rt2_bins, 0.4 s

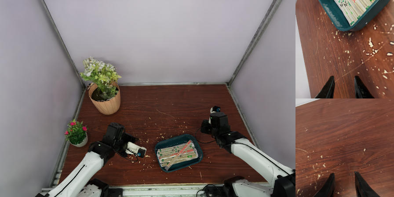R 327 -255 120, 70 -5 -71, -20 -97 -13, 29. L 223 141 124, 39 -56 -73, -74 29 -61, 31. Camera -102 75 896, 62 0 -78, -2 -100 -1

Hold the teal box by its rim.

0 108 165 133 144 174 97 171 114 106 130 162 131 82 165
